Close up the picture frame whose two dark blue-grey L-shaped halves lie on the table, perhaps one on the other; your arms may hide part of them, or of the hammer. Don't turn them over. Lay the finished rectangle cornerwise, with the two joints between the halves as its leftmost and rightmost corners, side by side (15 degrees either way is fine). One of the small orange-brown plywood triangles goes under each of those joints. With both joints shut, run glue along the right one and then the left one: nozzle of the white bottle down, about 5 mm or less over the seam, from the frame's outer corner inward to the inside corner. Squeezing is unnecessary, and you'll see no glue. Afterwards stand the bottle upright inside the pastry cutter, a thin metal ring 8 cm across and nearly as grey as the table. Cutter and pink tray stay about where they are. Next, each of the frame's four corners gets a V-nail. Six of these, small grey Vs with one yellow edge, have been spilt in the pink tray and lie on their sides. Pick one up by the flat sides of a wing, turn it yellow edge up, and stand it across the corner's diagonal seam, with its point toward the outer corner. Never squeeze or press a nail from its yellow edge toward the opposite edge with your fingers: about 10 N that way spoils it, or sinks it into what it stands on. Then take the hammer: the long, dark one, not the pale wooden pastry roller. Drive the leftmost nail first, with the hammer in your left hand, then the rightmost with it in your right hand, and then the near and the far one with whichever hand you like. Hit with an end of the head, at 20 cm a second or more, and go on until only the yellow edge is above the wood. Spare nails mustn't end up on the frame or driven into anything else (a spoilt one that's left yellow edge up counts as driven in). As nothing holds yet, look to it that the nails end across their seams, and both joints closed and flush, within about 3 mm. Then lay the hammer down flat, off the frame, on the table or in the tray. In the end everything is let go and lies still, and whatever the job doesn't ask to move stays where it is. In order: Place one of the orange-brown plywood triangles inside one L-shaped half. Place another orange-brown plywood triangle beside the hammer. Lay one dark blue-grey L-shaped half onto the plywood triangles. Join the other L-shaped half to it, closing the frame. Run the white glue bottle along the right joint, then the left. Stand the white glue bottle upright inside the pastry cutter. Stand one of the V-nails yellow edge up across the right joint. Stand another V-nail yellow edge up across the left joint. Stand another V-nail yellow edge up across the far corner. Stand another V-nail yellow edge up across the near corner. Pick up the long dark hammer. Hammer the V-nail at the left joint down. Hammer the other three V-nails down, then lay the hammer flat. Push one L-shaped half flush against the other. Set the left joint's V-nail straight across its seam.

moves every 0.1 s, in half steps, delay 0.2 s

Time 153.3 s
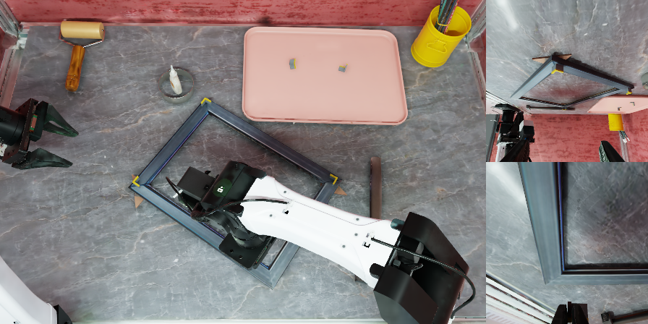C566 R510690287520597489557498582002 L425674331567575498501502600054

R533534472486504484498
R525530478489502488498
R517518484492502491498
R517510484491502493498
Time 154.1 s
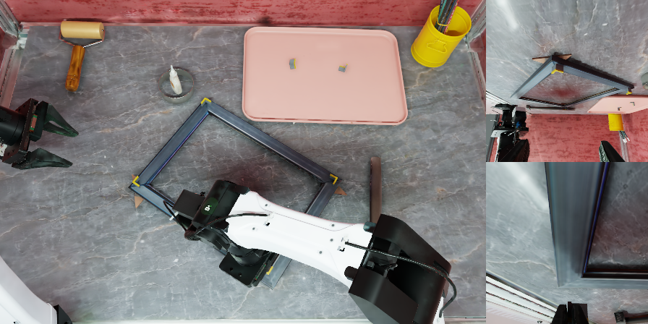C566 R511697282527595483556499583002 L425674331567575498501502600054

R520502483492500491498
R518500487492500491498
R513500489495500495498
R508498494
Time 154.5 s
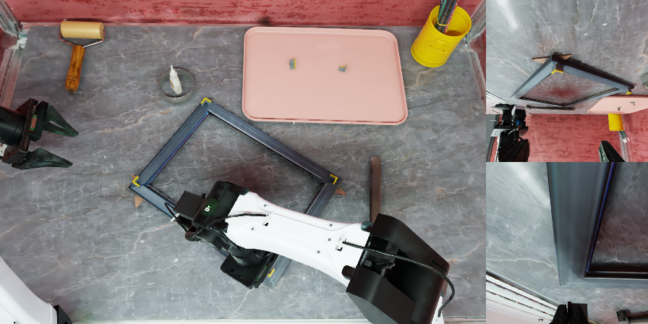C566 R512697280528594481556500583002 L425674331567575498501502600054

R505498497
hold
hold
hold
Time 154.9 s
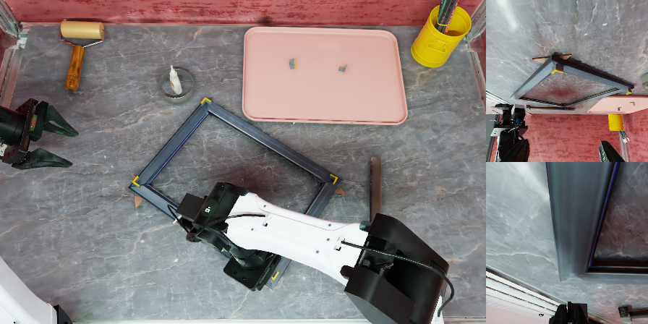C566 R514697279530593479557500582002 L425674331567575498501502600054

hold
R499508502
R499514502
R498518501
R493522504
R490522505
